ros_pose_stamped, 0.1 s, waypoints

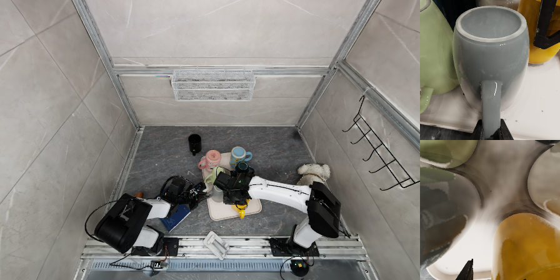R 187 -39 80, 19 4 -98, -1 -100 -4, 33. L 215 86 48, 28 -83 -48, -95 -32 1, 14. Camera -116 68 891, 64 0 -77, 0 -100 0
right_pose: {position: {x: 0.1874, y: -0.0388, z: 0.0798}, orientation: {x: -0.995, y: 0.005, z: -0.098, w: 0.022}}
right_gripper: {position: 0.0334}
left_pose: {position: {x: 0.2150, y: 0.0865, z: 0.0480}, orientation: {x: 0.702, y: -0.499, z: 0.410, w: 0.301}}
left_gripper: {position: 0.0136}

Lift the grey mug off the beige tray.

right_pose: {position: {x: 0.1874, y: -0.0388, z: 0.1298}, orientation: {x: -0.994, y: 0.007, z: -0.102, w: 0.023}}
right_gripper: {position: 0.0336}
left_pose: {position: {x: 0.1950, y: 0.1064, z: 0.1080}, orientation: {x: 0.712, y: -0.427, z: 0.430, w: 0.355}}
left_gripper: {position: 0.0000}
